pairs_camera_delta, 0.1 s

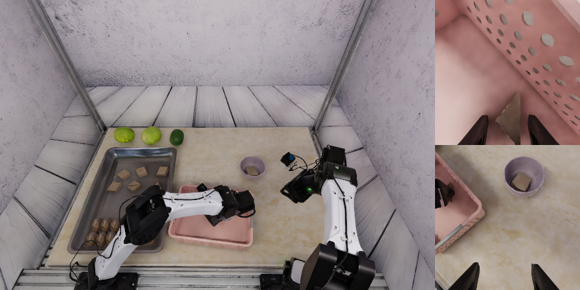R 249 145 802, -35 23 91, 78 -47 42, 55. L -12 259 929, -21 24 95, 76 -57 31, 41. Camera 887, -2 -67 -74

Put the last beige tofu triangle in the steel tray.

R: position x=+0 y=+0 z=+0 rotation rx=+0.0 ry=+0.0 rz=+0.0 grip=+1 | L: position x=-1 y=-1 z=+3 rotation rx=-0.2 ry=+0.1 rz=+0.6 grip=+1
